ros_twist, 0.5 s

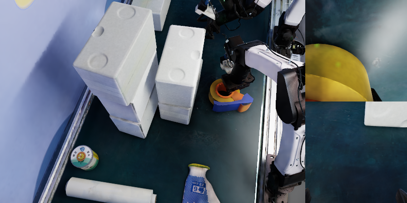R 368 -300 64, 81 10 -58, 9 -99 -5, 96. L 183 -25 37, -1 1 -100, -84 -53 0, 36. Camera 304 477 896, 19 -40 -90, -96 -25 -10

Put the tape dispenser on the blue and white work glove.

right_twist: {linear: {x: 0.000, y: 0.000, z: 0.000}, angular: {x: 0.00, y: 0.00, z: 0.00}}
right_gripper: {position: 0.096}
left_twist: {linear: {x: -0.029, y: 0.076, z: 0.085}, angular: {x: 0.01, y: 0.06, z: -0.15}}
left_gripper: {position: 0.020}
